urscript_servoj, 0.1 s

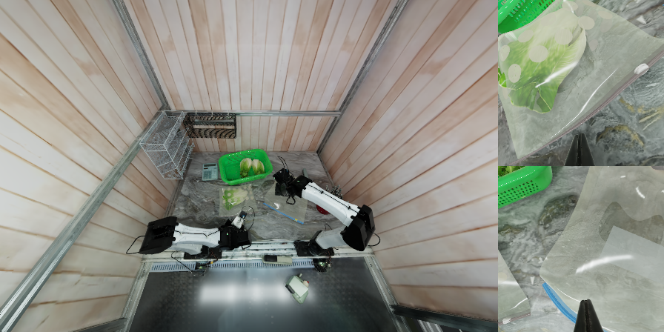R joints 39 82 69 -55 16 43, 279 -140 154, 44 1 -90, -11 -99 -6, 0. L joints -84 68 24 -32 -53 -41, 151 133 62, 81 -8 -59, -38 -83 -41, 0. Camera -128 64 886, 63 -2 -77, -2 -100 0
servoj([0.6838, 1.4277, 1.1971, -0.9630, 0.2862, 0.7507]) # right
rq_move(255) # right
servoj([-1.4734, 1.1828, 0.4263, -0.5542, -0.9226, -0.7069]) # left
rq_move(255) # left

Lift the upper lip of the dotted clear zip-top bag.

servoj([0.6804, 1.5052, 1.2793, -0.9891, 0.1497, 0.6654]) # right
servoj([-1.4711, 1.1771, 0.4282, -0.5784, -0.9322, -0.7164]) # left
